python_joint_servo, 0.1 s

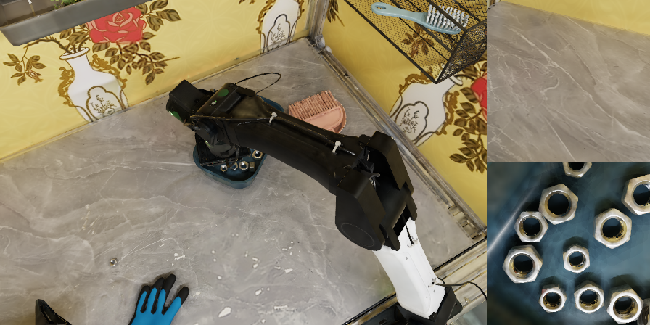R joints 25 131 118 -66 11 40, 461 -132 96, 25 -10 -96, -29 -96 2, 14. L joints -2 75 3 61 -11 -10, 319 331 118, 96 17 -20, 20 -97 14, 90. Camera 124 -14 744, 41 -20 -89, -47 -88 -2
right.servo_j([0.434, 2.287, 2.054, -1.149, 0.198, 0.701])
right.gripper.move(0.014)
left.servo_j([-0.027, 1.316, 0.046, 1.062, -0.187, -0.174])
left.gripper.move(0.090)

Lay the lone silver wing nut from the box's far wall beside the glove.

right.servo_j([0.513, 2.216, 2.015, -1.084, 0.192, 0.667])
right.gripper.move(0.009)
